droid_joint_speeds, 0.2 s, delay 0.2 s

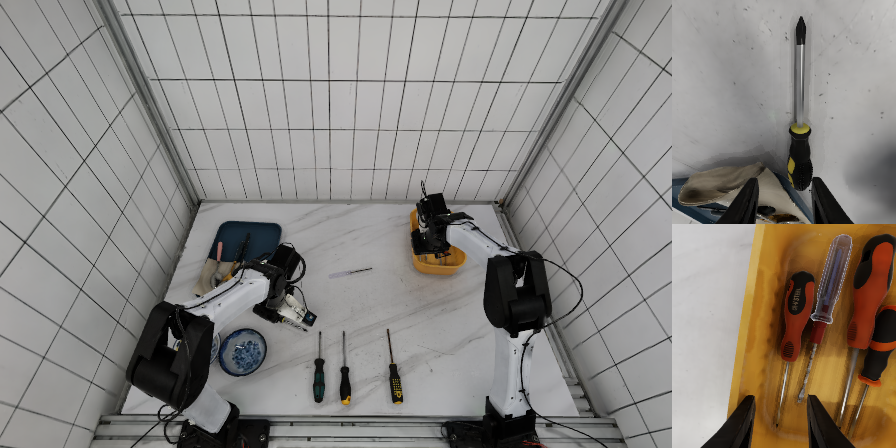R joints 11 123 96 -40 3 6, 499 -216 62, 40 2 -92, 9 -100 2, 38. L joints -22 92 58 -47 -11 93, 295 217 59, 21 10 -97, -89 43 -15, 39. Camera -115 53 891, 65 0 -76, 0 -100 0

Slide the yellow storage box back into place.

[0.00, 0.00, 0.00, 0.00, 0.00, 0.00, 0.60, -0.01, 0.02, 0.02, -0.02, -0.01, 0.01, 0.57]
